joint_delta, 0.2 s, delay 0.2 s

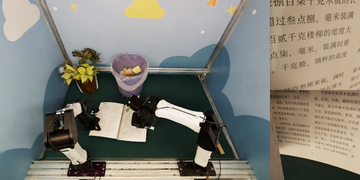R joints 57 106 92 -66 -5 66, 198 28 131, 2 20 -98, -14 -97 -20, 0. L joints 13 94 49 -56 28 21, 222 274 29, -8 -50 -86, -9 -86 50, 0. Camera -146 73 872, 64 -3 -77, -1 -100 4

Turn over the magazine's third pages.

R513492494657448556500 L491507485526498500500
